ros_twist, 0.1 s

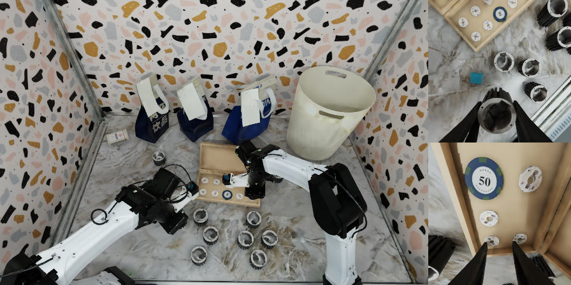R 338 -102 25, 7 -1 -100, 99 -14 7, 43. L 204 152 105, 22 -30 -93, -73 -68 4, 50. Camera -109 53 868, 63 -1 -78, 0 -100 2

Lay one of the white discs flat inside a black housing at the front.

right_twist: {linear: {x: 0.000, y: 0.000, z: 0.000}, angular: {x: 0.00, y: 0.00, z: 0.00}}
right_gripper: {position: 0.042}
left_twist: {linear: {x: -0.095, y: -0.060, z: -0.077}, angular: {x: -0.01, y: 0.04, z: -0.04}}
left_gripper: {position: 0.036}
